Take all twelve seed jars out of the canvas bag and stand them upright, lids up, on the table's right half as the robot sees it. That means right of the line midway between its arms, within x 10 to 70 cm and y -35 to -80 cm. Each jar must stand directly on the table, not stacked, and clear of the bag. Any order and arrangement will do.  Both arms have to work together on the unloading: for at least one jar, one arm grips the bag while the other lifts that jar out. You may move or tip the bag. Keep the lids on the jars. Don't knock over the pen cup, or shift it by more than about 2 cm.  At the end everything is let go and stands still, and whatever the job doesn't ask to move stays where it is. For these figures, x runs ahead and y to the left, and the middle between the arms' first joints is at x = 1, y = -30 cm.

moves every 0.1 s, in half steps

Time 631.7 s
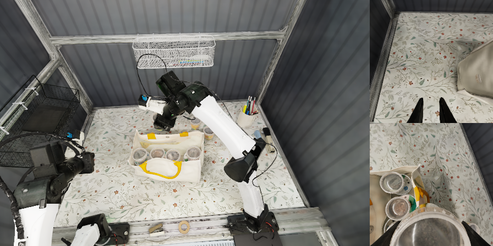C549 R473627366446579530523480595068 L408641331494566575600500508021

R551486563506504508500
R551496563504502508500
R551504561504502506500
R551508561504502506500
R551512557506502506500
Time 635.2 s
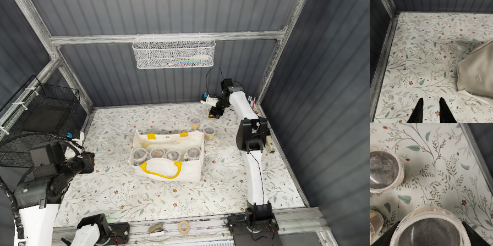C549 R537683427462587532538484591068 L408641331494566575600500508021

R504556500494500504500
R504546502494500504500
R504540502496500504500
R504540500494500504500
R504544494492500504500
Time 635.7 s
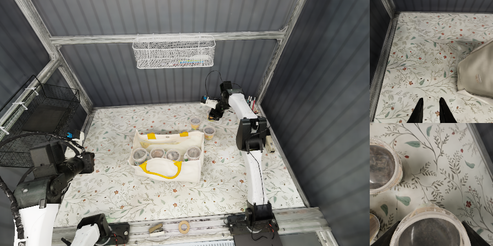C549 R537686427462587531538484591068 L408641331494566575600500508021

R506546492492500504500
R507550488490500503500
R507548486488500503500
R505536490492500504500
R506530494492500506500
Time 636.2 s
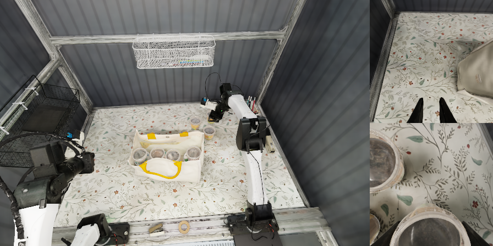C549 R537690426463588529538486591068 L408641331494566575600500508021

R506530494492500506518
R504528494494500506518
R504528494494500504512
R506528494494500504500
R506526492492500504500
